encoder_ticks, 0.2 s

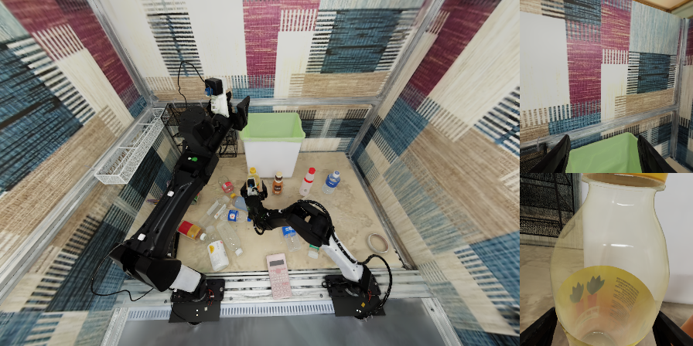R joints 55 140 83 54 54 -2, 448 82 89, 100 0 -7, 0 -100 10, 87. L joints -21 90 101 6 6 0, 445 112 553, 85 -44 28, -45 -89 -2, 61. Camera -44 56 795, 62 -1 -78, -3 -100 -1
2669,3644,2987,2658,2661,2024,87,1807,3069,3202,2113,2114,2044,61

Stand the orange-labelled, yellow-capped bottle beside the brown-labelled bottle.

2683,3604,2964,2703,2675,2020,87,1807,3069,3202,2113,2114,2044,60
